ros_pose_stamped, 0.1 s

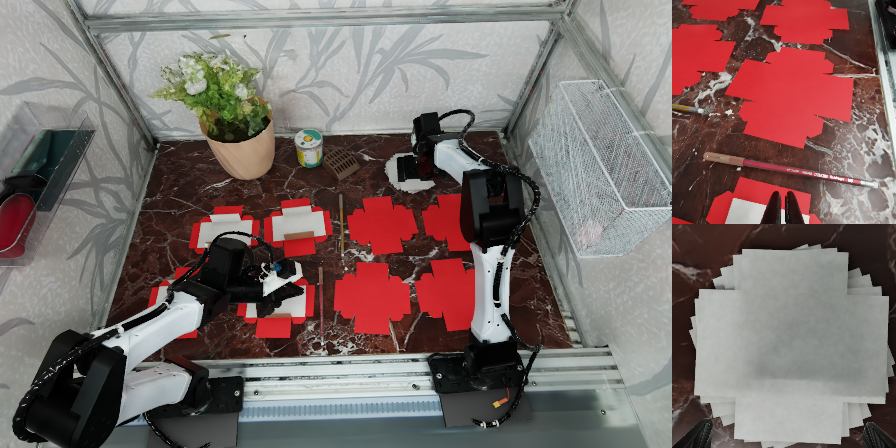R 539 -268 51, 44 0 -90, -3 -100 -1, 84. L 188 75 104, 12 -83 -54, -99 -14 -1, 2. Camera -154 3 903, 54 -3 -84, -8 -100 -2
right_pose: {position: {x: 0.5387, y: -0.2679, z: 0.0514}, orientation: {x: -0.974, y: 0.014, z: -0.225, w: 0.002}}
right_gripper: {position: 0.0839}
left_pose: {position: {x: 0.1877, y: 0.0754, z: 0.1036}, orientation: {x: 0.660, y: -0.577, z: 0.364, w: 0.314}}
left_gripper: {position: 0.0015}

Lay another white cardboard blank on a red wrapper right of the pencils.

right_pose: {position: {x: 0.5352, y: -0.2679, z: 0.0343}, orientation: {x: -0.978, y: 0.014, z: -0.208, w: 0.002}}
right_gripper: {position: 0.0842}
left_gripper: {position: 0.0022}
